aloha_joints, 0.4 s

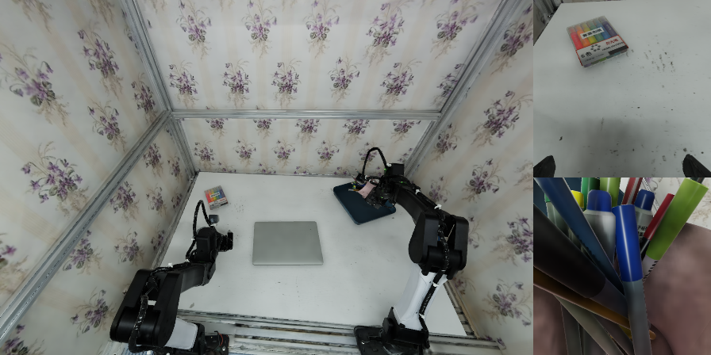R joints -14 116 89 -26 1 -62, 512 -420 123, 61 -15 -78, 56 -62 55, 86. L joints -9 87 25 31 -7 0, 376 270 76, 86 0 -51, -4 -100 -7, 95. Camera -91 62 862, 70 0 -71, -3 -100 -3
[-0.158, 1.525, 0.436, 0.539, -0.117, 0.003, 1.00, -0.241, 2.020, 1.555, -0.446, 0.019, -1.075, 0.91]

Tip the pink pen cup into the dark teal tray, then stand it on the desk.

[-0.158, 1.525, 0.436, 0.539, -0.117, 0.003, 1.00, -0.261, 2.059, 1.640, -0.519, 0.086, -1.155, 0.84]
